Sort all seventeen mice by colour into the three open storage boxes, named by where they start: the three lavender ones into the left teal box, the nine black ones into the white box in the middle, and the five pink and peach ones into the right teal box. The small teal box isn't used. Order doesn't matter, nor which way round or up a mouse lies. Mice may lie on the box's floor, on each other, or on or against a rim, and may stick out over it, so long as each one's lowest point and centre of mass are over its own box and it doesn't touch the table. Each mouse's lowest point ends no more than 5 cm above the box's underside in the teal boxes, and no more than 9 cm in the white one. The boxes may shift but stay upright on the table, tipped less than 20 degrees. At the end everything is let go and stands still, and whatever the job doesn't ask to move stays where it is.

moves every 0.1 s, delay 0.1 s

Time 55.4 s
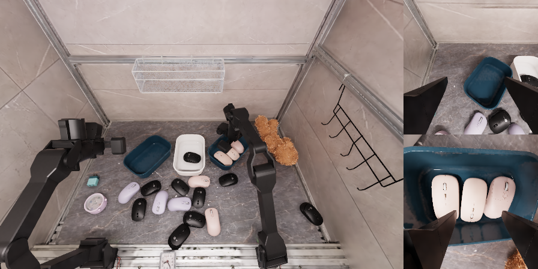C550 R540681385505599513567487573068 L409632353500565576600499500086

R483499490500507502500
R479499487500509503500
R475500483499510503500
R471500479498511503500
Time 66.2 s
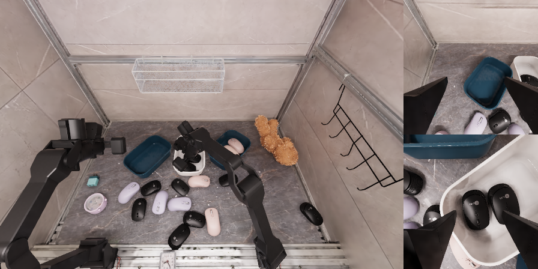C550 R480681361470594516557505582069 L409632353500565576600499500086

R509498489503492500500
R514498484504489500500
R517498479505486500500
R521500475506484500500
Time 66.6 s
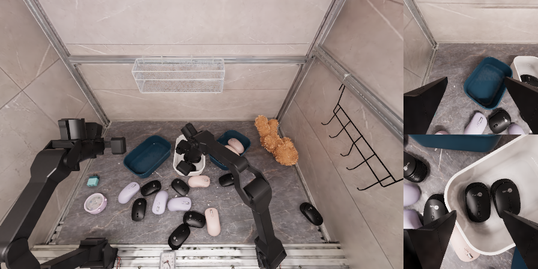C550 R484680356468593516547502588069 L409632353500565576600499500086

R522502472506483499500
R524504470506483499500
R523505470506484499500
R521508470506485500500
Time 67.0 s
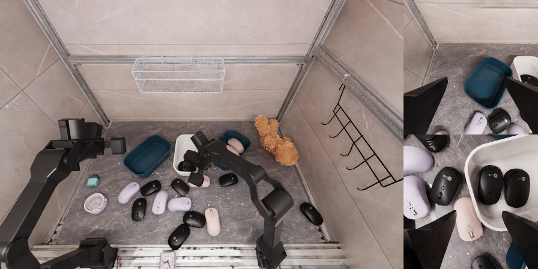C550 R494681345465592515526494596069 L409632353500565576600499500086

R518507475505487500500
R514506481504490500500
R509504488503494500500
R504502495
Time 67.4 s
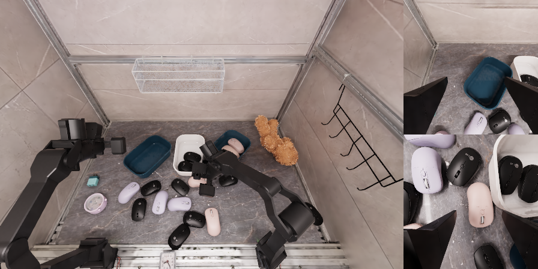C550 R500683336462591515510488599069 L409632353500565576600499500086

hold
hold
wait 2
R500506501
R500512503
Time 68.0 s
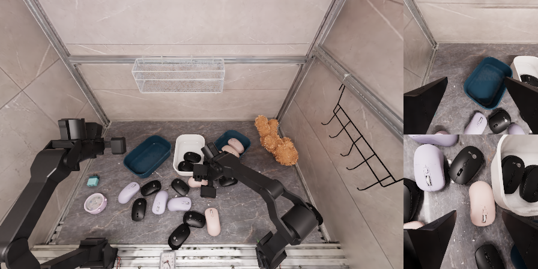C550 R501683335461591515509487599069 L409632353500565576600499500086

R500515503
R500514503
R501515502
R500513503
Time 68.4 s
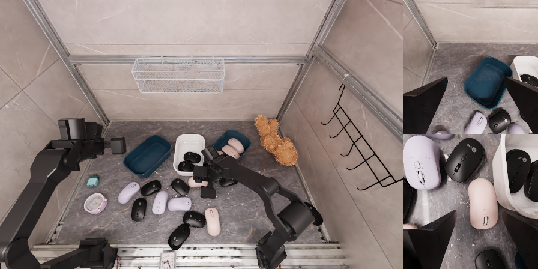C550 R501689336461591516509487599069 L409632353500565576600499500086

R500510502
R500505505
R501502507
R501499509
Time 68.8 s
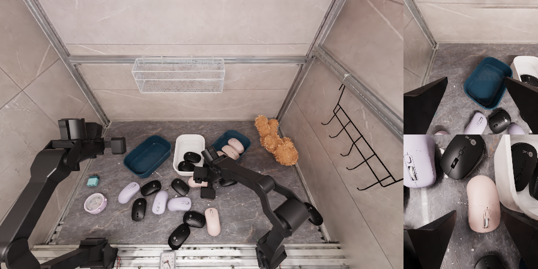C550 R501692338461591515509487599069 L409632353500565576600499500086

R501500508
R501500506
R500503503
R500505500
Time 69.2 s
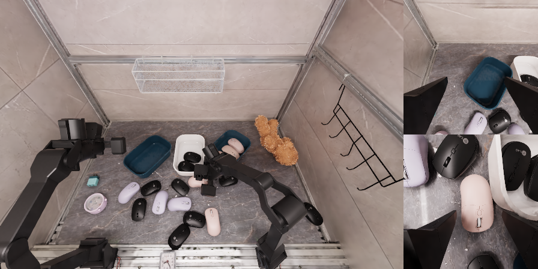C550 R501692340461591515509487599069 L409632353500565576600499500086

R499505500
R500505500
R500505500
R500505500
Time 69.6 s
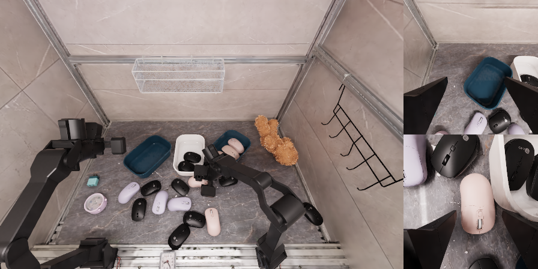C550 R501694340461591515509487599069 L409632353500565576600499500086

R500505500
R501505499
R501505500
R500506500
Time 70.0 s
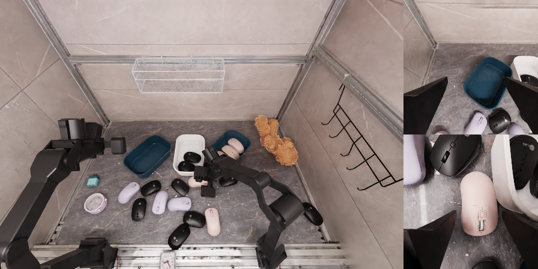C550 R501696340461591515509487599069 L409632353500565576600499500086

R500506500
R500505500
R500504499
R500503500
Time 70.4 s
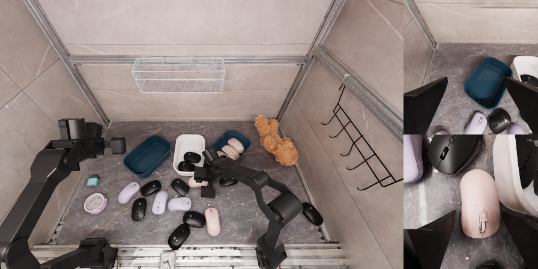C550 R501697340461591515509487599069 L409632353500565576600499500086

R500502500
hold
hold
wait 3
R500500500500500499474
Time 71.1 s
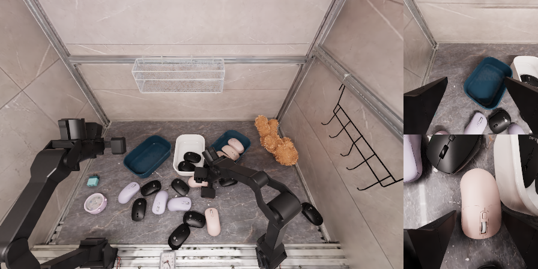C550 R501698340461591515509487599069 L409632353500565576600499500086

R500499500500500500474
R500500500500500500486
R501500500500500500489
R500494500500500500489
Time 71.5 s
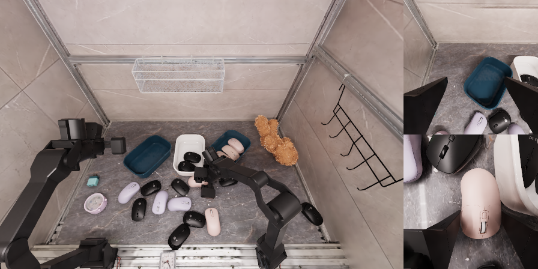C550 R501698340462591515509487599054 L409632353500565576600499500086

R500488499500500500489
R500483500
R499483501
R500484500
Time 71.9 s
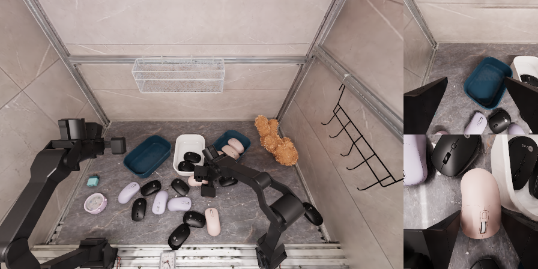C550 R501694340462591515509487599054 L409632353500565576600499500086

R499483500
R500487500
R500487501
R500486500
